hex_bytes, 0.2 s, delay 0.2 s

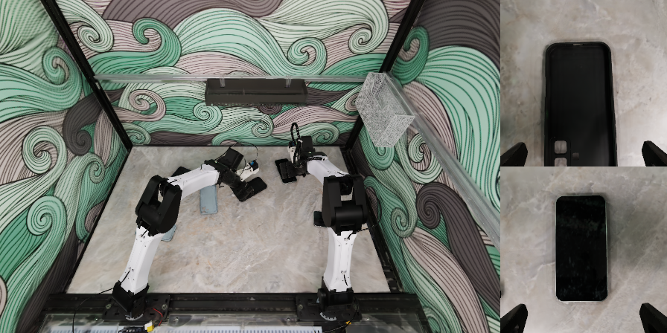R 192 802 655, -12 85 51, 97 0 22, 93. L -19 831 586, 43 85 29, 56 -1 -83, 93. Camera 883, 0 76 65, 100 0 0

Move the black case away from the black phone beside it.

8008008008008008000007ED80885E7FD7F980B000
